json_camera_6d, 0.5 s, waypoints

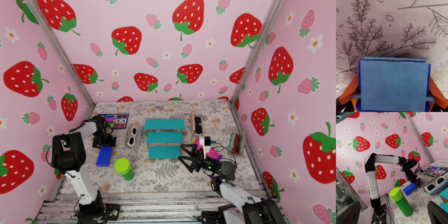R 65 181 664, -92 -38 4, 16 -28 95, 96. L -398 227 975, 2 65 76, 100 -4 0, 96. Camera 900, -2 -65 -76
{"right": {"position": [0.065, 0.181, 0.664], "rotation": [0.351, -0.879, -0.323, 0.161, -0.283, 0.945], "gripper": 0.096}, "left": {"position": [-0.398, 0.227, 0.975], "rotation": [-0.030, -0.762, 0.647, 0.999, -0.036, 0.003], "gripper": 0.096}}

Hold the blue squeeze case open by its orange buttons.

{"right": {"position": [0.065, 0.181, 0.664], "rotation": [0.351, -0.879, -0.322, 0.160, -0.282, 0.946], "gripper": 0.096}, "left": {"position": [-0.398, 0.226, 0.975], "rotation": [-0.030, -0.757, 0.653, 0.999, -0.037, 0.004], "gripper": 0.054}}
